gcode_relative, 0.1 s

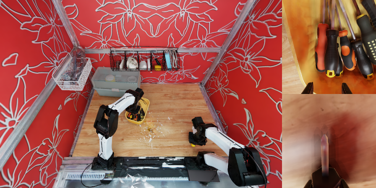R 139 -296 13, 0 -1 -100, -25 -97 0, 29. L 345 159 95, 11 15 -98, -36 -91 -18, 36. Camera -124 78 890, 64 1 -77, 0 -100 -1

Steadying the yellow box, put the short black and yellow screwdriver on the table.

T1 G91 G1 X1.0 Y-2.3 Z11.5 A0.1 B0.2 C0.9 S0.0
T2 G91 G1 X0.0 Y0.0 Z0.0 A0.0 B0.0 C0.0 S35.7
